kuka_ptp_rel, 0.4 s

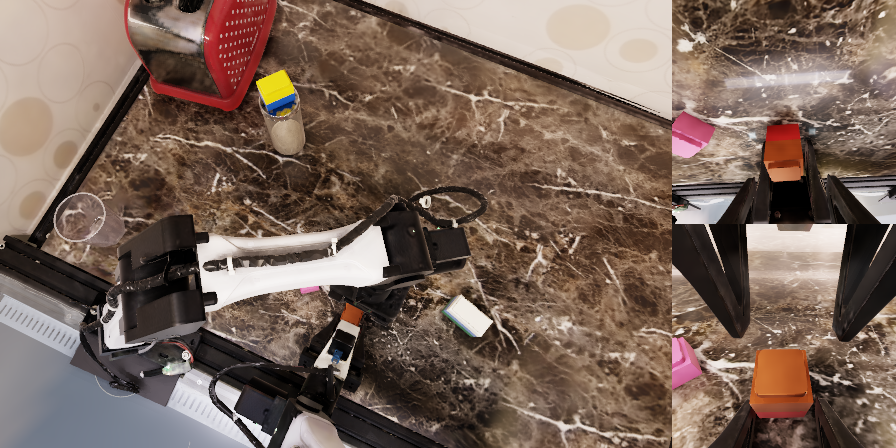R joints 91 119 52 -28 68 93, 152 -11 13, 92 0 -38, 0 -100 1, 44. L joints -57 122 99 -77 13 -50, 191 -14 70, -27 1 -96, -6 -100 0, 49. Camera 130 -3 771, 23 11 -97, 41 -91 -1

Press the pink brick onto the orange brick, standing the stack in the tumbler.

R: PTP_REL {A1 2.92, A2 -5.12, A3 9.53, A4 -30.32, A5 -3.72, A6 14.32}
R: GRIP(44.9)
L: PTP_REL {A1 1.70, A2 -9.27, A3 -11.62, A4 7.69, A5 -7.47, A6 26.88}
L: GRIP(50.0)
